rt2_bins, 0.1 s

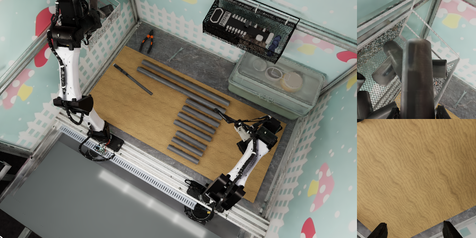R 275 -347 162, 11 7 -99, 85 -52 6, 59. L 377 469 440, 75 37 -54, 54 -82 19, 32. Camera -76 -184 1206, 28 16 -95, 49 -87 0

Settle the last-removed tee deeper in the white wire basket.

0 128 128 128 128 128 128 93 130 128 126 127 129 123 255
